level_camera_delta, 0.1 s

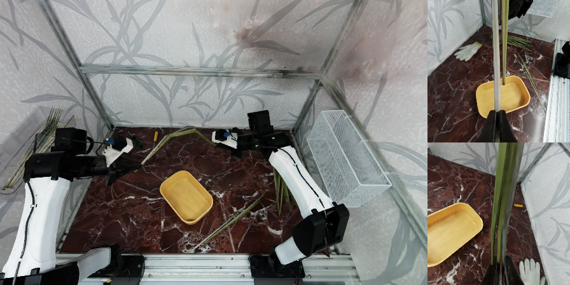R 33 570 461, -81 51 29, 8 -40 91, 6. L -232 537 345, 79 50 36, 42 -1 -91, 6. Camera 895, 2 77 64, 100 -3 0

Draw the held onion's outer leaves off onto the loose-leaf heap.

R500502502500500500498 L500500500500500500497
